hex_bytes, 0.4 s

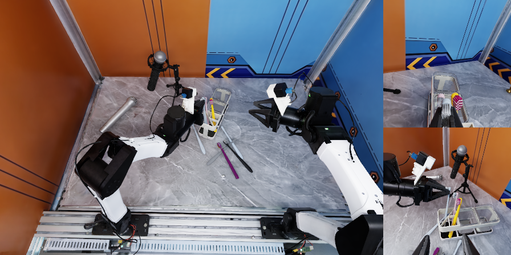R 210 550 421, -81 27 51, 53 0 85, 34. L 37 645 524, 55 10 83, 82 -23 -52, 7. Camera 849, 0 85 53, 100 0 0

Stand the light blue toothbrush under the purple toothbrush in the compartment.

800800800800800800A0B71E8017F680B7D3801FFF
